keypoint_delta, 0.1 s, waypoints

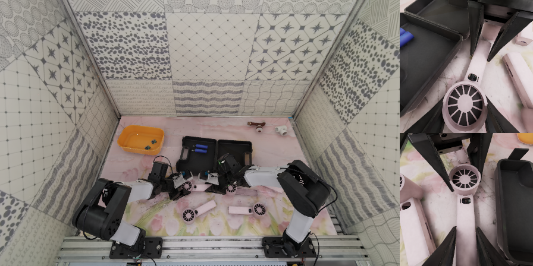R 46 854 367, -68 73 2, 3 0 100, 32. L -59 855 366, 71 66 24, 34 -2 -94, 58. Camera 886, 1 77 64, 100 -1 0

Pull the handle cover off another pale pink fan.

R512448500498497515496497483 L495508494479517518487516482
